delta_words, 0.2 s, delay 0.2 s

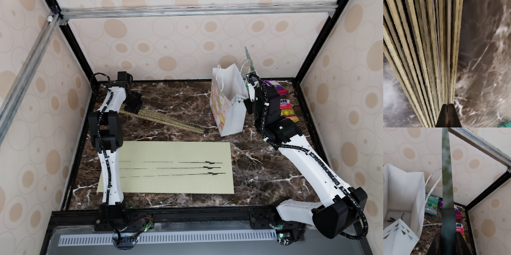R 240 629 557, 13 28 95, 89 -46 2, 17. L -260 942 714, 25 92 30, 32 -37 87, 1. Camera 985, 0 85 53, 100 0 0

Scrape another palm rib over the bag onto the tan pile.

R tipaway 0 close 17 L left 6 down 14 near 3 tipnear 1 ccw 1 close 1
